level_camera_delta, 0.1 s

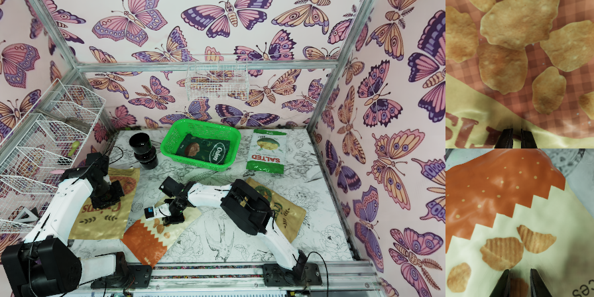R -245 858 315, -56 80 -21, -36 -1 93, 22. L -418 745 351, -8 99 15, 86 -1 51, 6. Camera 888, -1 77 63, 100 1 0

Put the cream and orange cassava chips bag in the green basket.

R503510499499500498501 L500500500500500500498
